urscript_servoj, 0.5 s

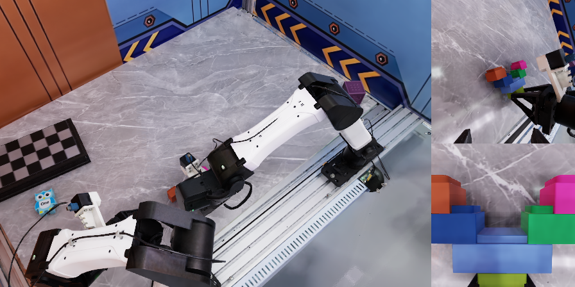R joints 77 124 93 -52 20 74, 158 108 41, 37 3 -93, 2 -100 -2, 31. L joints 46 75 42 -86 54 66, 175 288 147, 40 -76 -51, -28 -64 72, 50. Camera -190 347 892, 45 -36 -82, -63 -78 0
servoj([1.3447, 2.1669, 1.6263, -0.9048, 0.3460, 1.2918]) # right
rq_move(172) # right
servoj([0.8111, 1.3007, 0.7386, -1.5015, 0.9451, 1.1548]) # left
rq_move(118) # left

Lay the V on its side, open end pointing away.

servoj([1.3442, 2.1888, 1.6108, -0.9292, 0.3563, 1.3062]) # right
rq_move(200) # right
servoj([0.8111, 1.3017, 0.7395, -1.5016, 0.9450, 1.1548]) # left
rq_move(119) # left
